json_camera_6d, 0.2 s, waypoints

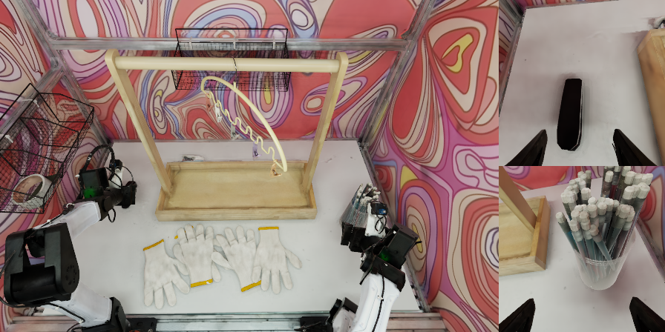R 332 185 828, 2 -30 95, 99 13 2, 93. L -439 87 963, -7 -10 99, 100 4 8, 65. Camera 884, 0 -64 -77
{"right": {"position": [0.332, 0.185, 0.828], "rotation": [0.131, -0.944, -0.302, 0.991, 0.130, 0.023], "gripper": 0.093}, "left": {"position": [-0.439, 0.087, 0.963], "rotation": [0.042, -0.995, -0.095, 0.997, 0.035, 0.075], "gripper": 0.065}}

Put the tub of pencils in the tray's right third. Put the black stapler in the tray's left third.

{"right": {"position": [0.345, 0.173, 0.827], "rotation": [0.035, -0.933, -0.358, 0.999, 0.029, 0.021], "gripper": 0.093}, "left": {"position": [-0.447, 0.088, 0.970], "rotation": [0.065, -0.998, -0.026, 0.996, 0.063, 0.063], "gripper": 0.065}}
